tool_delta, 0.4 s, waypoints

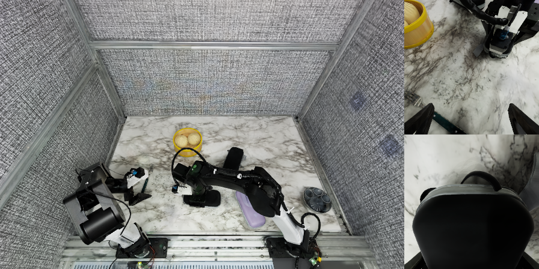R -11 853 323, 2 100 -1, 9 0 100, 82. L -241 772 340, 74 61 27, 35 -1 -94, 91. Camera 877, 0 77 64, 100 0 0

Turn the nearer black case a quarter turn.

R502504500500501501511 L501501500500500501501
